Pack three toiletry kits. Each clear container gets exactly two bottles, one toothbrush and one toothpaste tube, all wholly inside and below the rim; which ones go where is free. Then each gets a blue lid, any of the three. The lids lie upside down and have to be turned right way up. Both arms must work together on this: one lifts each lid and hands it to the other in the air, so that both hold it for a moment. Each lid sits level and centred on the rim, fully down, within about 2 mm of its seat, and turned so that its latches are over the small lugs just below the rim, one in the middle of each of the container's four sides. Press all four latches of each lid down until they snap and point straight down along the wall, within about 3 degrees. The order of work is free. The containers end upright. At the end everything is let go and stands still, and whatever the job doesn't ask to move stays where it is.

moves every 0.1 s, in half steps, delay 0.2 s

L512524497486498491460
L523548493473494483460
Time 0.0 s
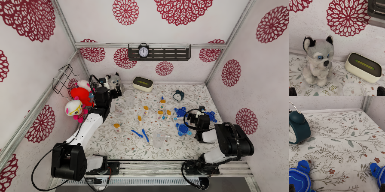C550 R601697374521534592598496479093 L447644392503522597598479502093

L557574483451492473474
L583586475438488467494
L605590450429482469500
L611598428420476473500
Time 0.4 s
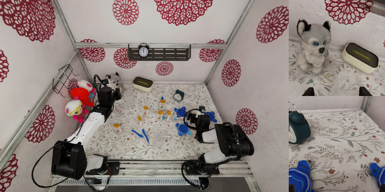C550 R601697374521534592598496479093 L451650391505532594596473504052

L602600400417470488500
L587598382420464500500
L564590360427462519500
L548580350434460533500
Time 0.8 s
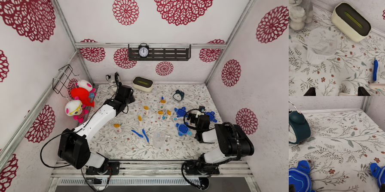C550 R601697374521534592598496479093 L477663382510565575591463520049

L531560360449466542500
L517544373463472547500
L507526410479482541500
L504512444490490531500
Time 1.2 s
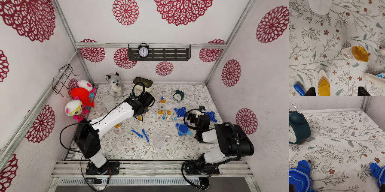C550 R601697374521534592598496479093 L494674362497586551591481536049

L492502474497492521500
L480498491499494515500
L477496498500494513500
L478496499500496513500
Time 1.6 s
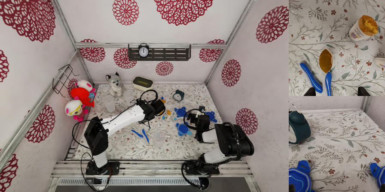C550 R601697374521534592598496479093 L499677353488588545592493539049

L480496500501496512500
L482496500501498512500
L485498499502498510500
L488498501501500507500
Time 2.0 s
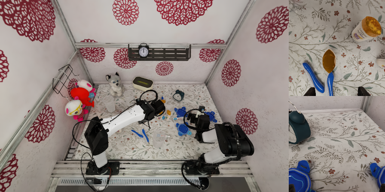C550 R601697374521534592598496479093 L498677352485588545591494541049

L493498501
hold
hold
hold
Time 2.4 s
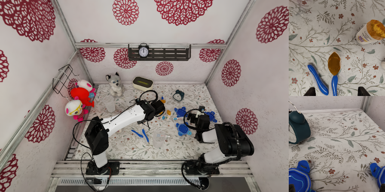C550 R601697374521534592598496479093 L496676352482587545591498541049

hold
L504506506
L507510512502502496500
L506526520503502495500
L502536528503504493500
L494554528
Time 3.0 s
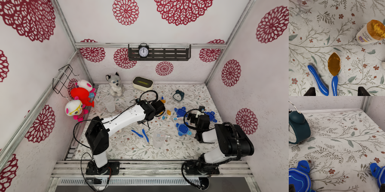C550 R601697374521534592598496479093 L496677353482587546591497541049

L492560527
L493556523501504498500
L494552522
L495544515499502497500
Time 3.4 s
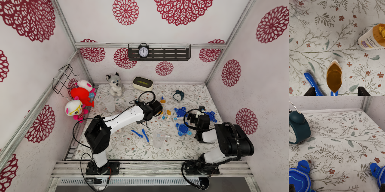C550 R601697374521534592598496479093 L494684356481587546591498541049

L492540512
L494530508498500499500
L495526502
L497520501
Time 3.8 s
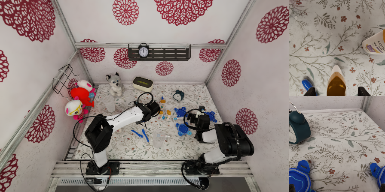C550 R601697374521534592598496479093 L492689359481587546591498541049

L496516498
L498512499
L498512499
L496512498
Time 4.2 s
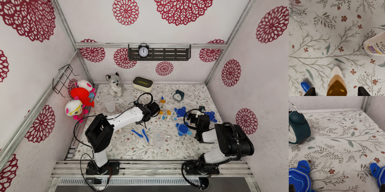C550 R601697374521534592598496479093 L492691359481587546591498541049

L496512498
L498510499
L501506498
L503504499
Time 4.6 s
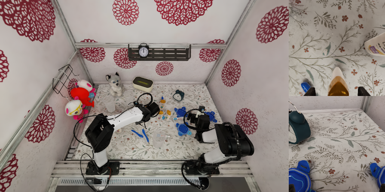C550 R601697374521534592598496479093 L491692359481587546591499541049

L502502496
L502500496
L501500498498500499495
L501500498498500499495
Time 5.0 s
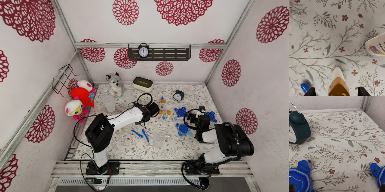C550 R601697374521534592598496479093 L492692359481587546591498541049

L500500500498500499492
L500498500498500499492
L500498500500500500492
L502498501500500500492
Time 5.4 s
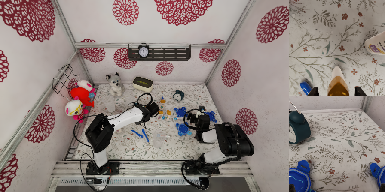C550 R601697374521534592598496479093 L492693359482587545591498541040

L502498501500500500492
L502498501500500500492
L502498501500500500492
L502498501500500500492
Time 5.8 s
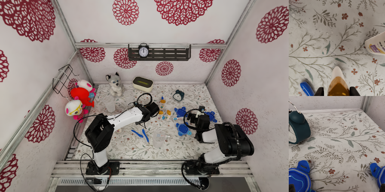C550 R601697374521534592598496479093 L492693359482588545591498541028

L502498501500500500492
L502498501500500500495
L502498501500500500495
L502498501500500500506
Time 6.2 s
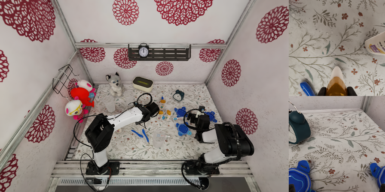C550 R601697374521534592598496479093 L492693359482588545591498541023

hold
hold
hold
L497492496499500502500
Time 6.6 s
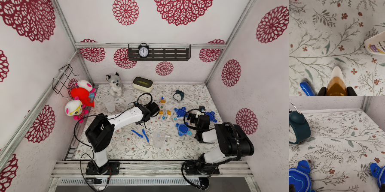C550 R601697374521534592598496479093 L492693359482588545591498541023

L493486492496502505500
L494468495494506504500
L495454497492512503500
L491436514487524500500
L485422526484534497500
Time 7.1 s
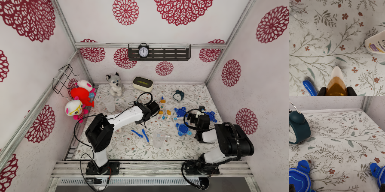C550 R601697374521534592598496479093 L492690359481588543592500540023

L469410547481552493500
L457404559479566492500
L434398571483580490500
L421394578487590490500
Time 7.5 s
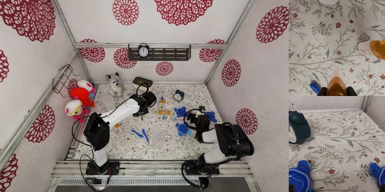C550 R601697374521534592598496479093 L489679366489592538596500526023

L407402576496594489500
L402412571502596492500
L399432559509592495500
L398444552513588495500
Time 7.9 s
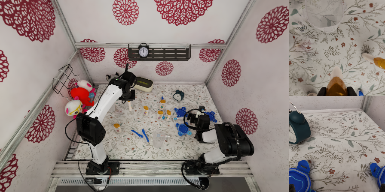C550 R601697374521534592598496479093 L472661382507593537600495494023

L401454537517580497500
L403458532521572497500
L418478523521558497500
L430494518519548498500
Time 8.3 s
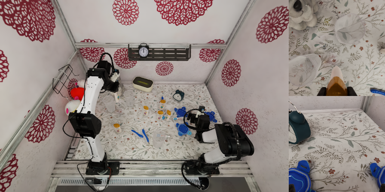C550 R601697374521534592598496479093 L449652392519591538593496463023

L456512515513534495500
L474518514510524493500
L493520510506514492500
L506520507503508493500
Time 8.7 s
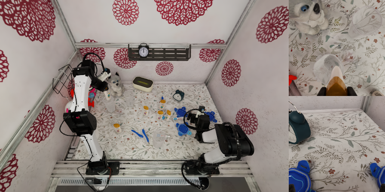C550 R601697374521534592598496479093 L434652394524589539585500448023

L511512510505506494500
L510500511510504493500
L511492514511504494500
L512488512511504494500
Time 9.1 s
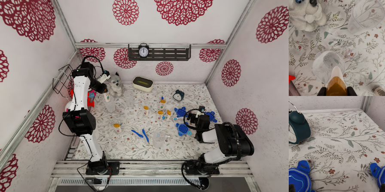C550 R601697374521534592598496479093 L433656393526590535584497446023

L510482511511504494500
L510482511511504494500
L509484509510504493500
L506486505508502497500
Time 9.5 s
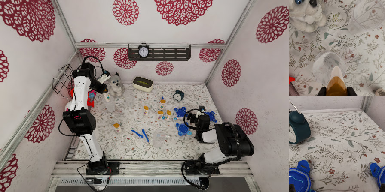C550 R601697374521534592598496479093 L433656394526590536584497445023

L504490500
L501490498
L501490498
L501494498
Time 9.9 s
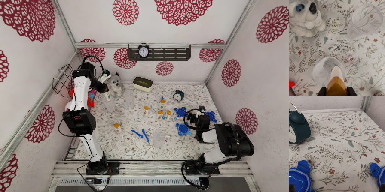C550 R601697374521534592598496479093 L434656395529588538583497444023

hold
hold
hold
hold
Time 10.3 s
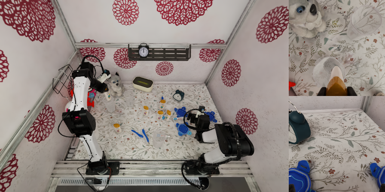C550 R601697374521534592598496479093 L434655395529587539583498444023

hold
L498502504500500500500
L497504507504502500500
L495514511
L497524512506502501500
L495534511506504501500
L495540511506504501500
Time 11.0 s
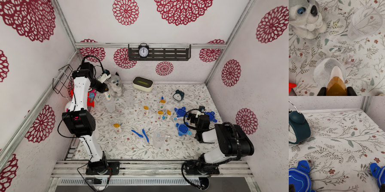C550 R601697374521534592598496479093 L434655395529587540583499444023

L493544514506502501500
L493548514507502499500
L493554514505502498500
L494558513505502498500
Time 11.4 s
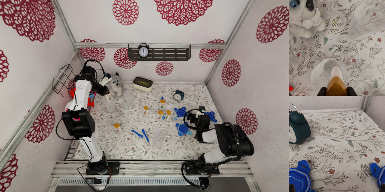C550 R601697374521534592598496479093 L434663395529587540582499443023

L495562511505502498500
L496564509504502497500
L497558507504500497500
L497552505502500496500
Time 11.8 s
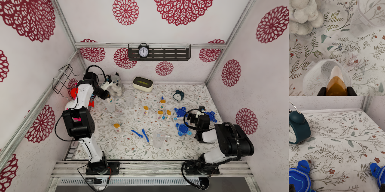C550 R601697374521534592598496479093 L434674395530587538582497443023

L497542501
L499532497497500496500
L498518499
L498510499
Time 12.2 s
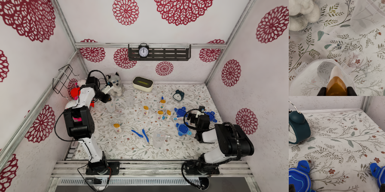C550 R601697374521534592598496479093 L434682394531587538582496443023

L498510499
L498510499
L498510499
L498510499
L499510497
L499510497
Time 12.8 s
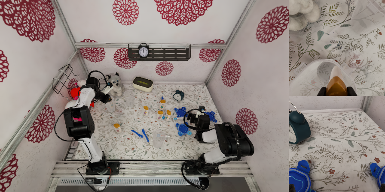C550 R601697374521534592598496479093 L434683395531587538582496443023

L501510498
L501510498
L500510500
L500508500
L500508500
L500506500
L500506500
L500504500
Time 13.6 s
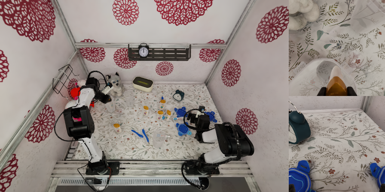C550 R601697374521534592598496479093 L434683394532587538582495443023

hold
hold
hold
L500500500500500500514
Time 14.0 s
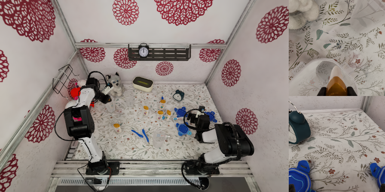C550 R601697374521534592598496479093 L434684394532587537582494443023

L500500500500500500509
L501500498
hold
L501496494496500498500
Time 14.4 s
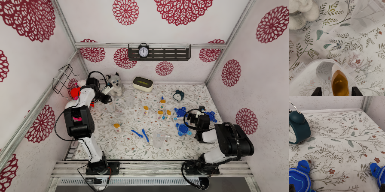C550 R601697374521534592598496479093 L434684394532587537582494443034

L501492489
L502478486494502499500
L503462484493504501500
L507444475496516503500
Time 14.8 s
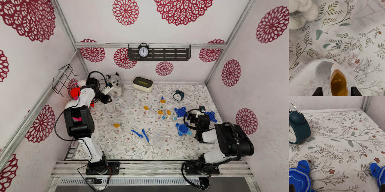C550 R601697374521534592598496479093 L434684394533587537582494443032

L513436464499526506500
L522444429502548510500
L531444402507566514500
L541448367512584512500
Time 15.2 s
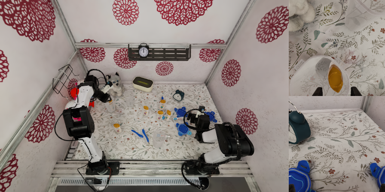C550 R601697374521534592598496479093 L435678392534588533577494436032

L549460340512598512500
L553486322506600505500
L552504319502600501500
L548514337496586494500
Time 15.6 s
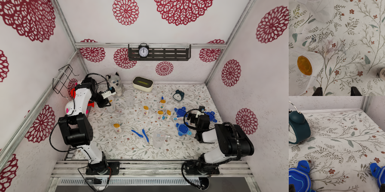C550 R601697374521534592598496479093 L440673374539589524547503412032

L542516354493572490500
L530510393493548490500
L522506420493528492500
L514496451494514493500
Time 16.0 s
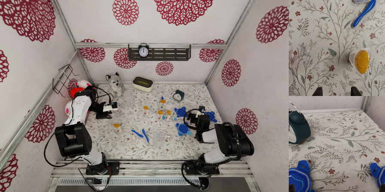C550 R601697374521534592598496479093 L446677352546589505509501400032

L509490467495506496500
L507488475495502496500
L507488475495502496500
L507488475495500496500
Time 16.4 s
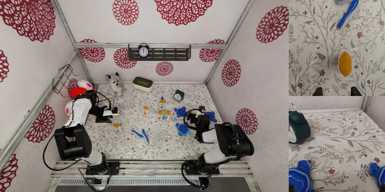C550 R601697374521534592598496479093 L447678347547588501500501400032

L507488475495500497500
L508490479495500497500
L504494486
L503498493
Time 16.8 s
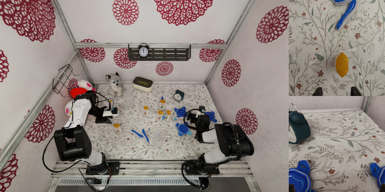C550 R601697374521534592598496479093 L448677345548588500500500400032

hold
hold
hold
hold
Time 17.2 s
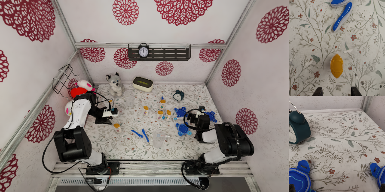C550 R601697374521534592598496479093 L448677344549587498500498400032

L503506508502500501516
L505512513504500500516
L508528515506500501509
L511540519508500502500
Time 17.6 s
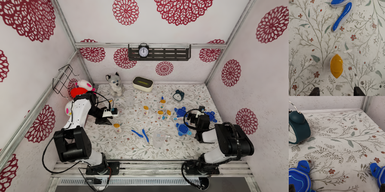C550 R601697374521534592598496479093 L448677344549587498500498400043

L517550517506500501500
L517552519508498502500
L519550516506498501500
L520546514505498503500
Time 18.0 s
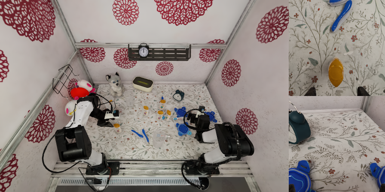C550 R601697374521534592598496479093 L450683343549587497498498400048

L516536514
L514530513504498502500
L508520511
L507514508
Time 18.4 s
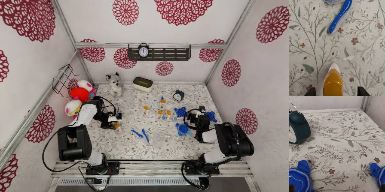C550 R601697374521534592598496479093 L453690343549587496497497400048

L504512506
L501508507
L500504509
L500502509
